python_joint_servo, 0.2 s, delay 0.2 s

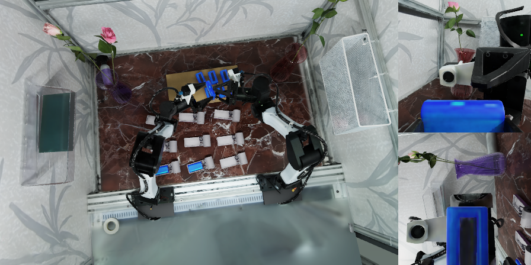R joints 16 110 62 38 -60 87, 415 -33 211, 23 97 -9, -11 -6 -99, 60. L joints -21 122 59 76 49 -16, 424 4 207, 32 -93 15, -94 -31 11, 68. Camera 108 72 1103, 16 -2 -99, -11 -99 0
right.servo_j([0.284, 1.916, 1.079, 0.671, -1.049, 1.517])
right.gripper.move(0.060)
left.servo_j([-0.365, 2.122, 1.027, 1.331, 0.849, -0.285])
left.gripper.move(0.068)

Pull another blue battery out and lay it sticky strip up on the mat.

right.servo_j([0.309, 1.944, 1.111, 0.678, -1.016, 1.529])
right.gripper.move(0.054)
left.gripper.move(0.055)
